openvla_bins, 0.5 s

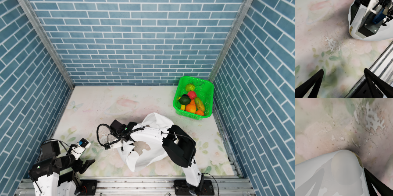R -139 278 850, -25 52 82, -33 -84 43, 88. L -313 300 747, 43 9 90, 75 51 -42, 94. Camera 880, 1 -64 -77

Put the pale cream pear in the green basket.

126 132 135 128 128 128 239 128 128 128 128 128 128 255
